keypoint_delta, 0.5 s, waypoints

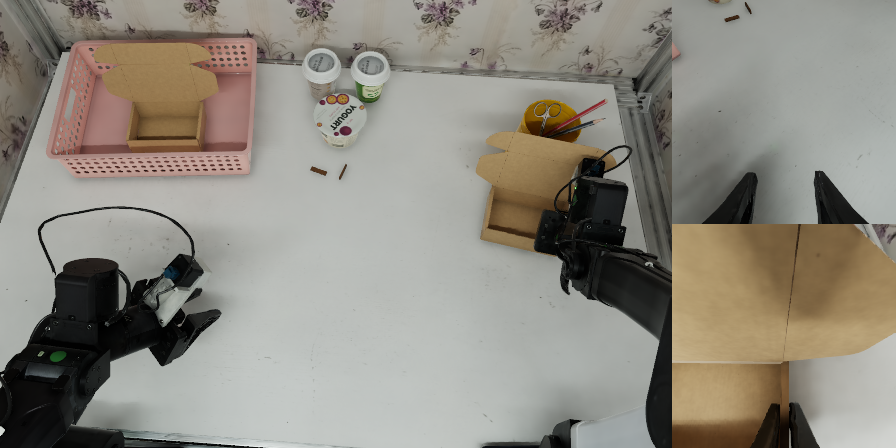R 372 801 394, 23 76 61, 96 -8 -27, 5. L -189 759 244, 59 65 49, 65 -1 -76, 40. Camera 842, 0 90 44, 100 0 0

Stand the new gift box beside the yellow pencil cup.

R500485499479501505520498494 L500500500503500497497500503
